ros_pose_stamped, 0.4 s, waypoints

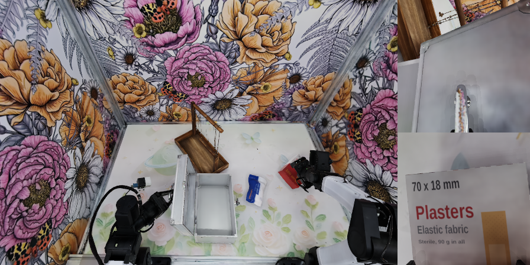R 379 -365 77, 59 -10 -80, -72 -51 -47, 76. L 215 194 200, 71 -65 -27, -2 -40 92, 8. Camera -71 75 892, 64 3 -77, 2 -100 -3
right_pose: {position: {x: 0.3786, y: -0.3650, z: 0.0766}, orientation: {x: -0.816, y: 0.484, z: -0.294, w: 0.115}}
right_gripper: {position: 0.0762}
left_pose: {position: {x: 0.2152, y: 0.1939, z: 0.2001}, orientation: {x: 0.770, y: 0.203, z: 0.327, w: 0.509}}
left_gripper: {position: 0.0081}

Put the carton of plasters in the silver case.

right_pose: {position: {x: 0.3516, y: -0.3754, z: 0.0490}, orientation: {x: -0.760, y: 0.513, z: -0.311, w: 0.249}}
right_gripper: {position: 0.0676}
left_gripper: {position: 0.0000}
